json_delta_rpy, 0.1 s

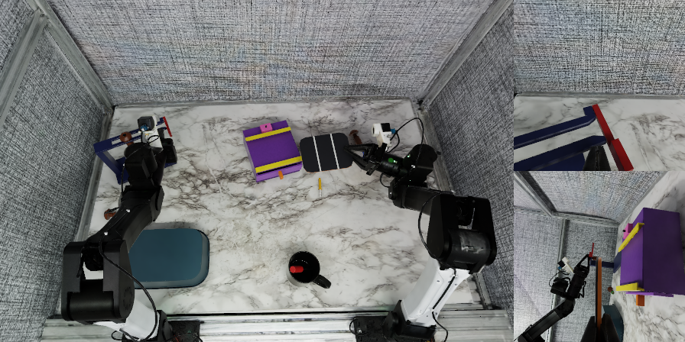R 465 -219 155, 44 90 -2, 12 -8 -99, 4. L 517 314 180, 96 2 -26, 2 -100 1, 0. Camera 32 49 914, 44 -1 -90, -2 -100 0

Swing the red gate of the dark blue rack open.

{"right": {"position": {"x": 11.9, "y": -3.4, "z": -2.7}, "rotation": {"roll": 0.0, "pitch": 1.1, "yaw": -0.5}, "grip": 0.00}, "left": {"position": {"x": 0.4, "y": -3.1, "z": 0.1}}}
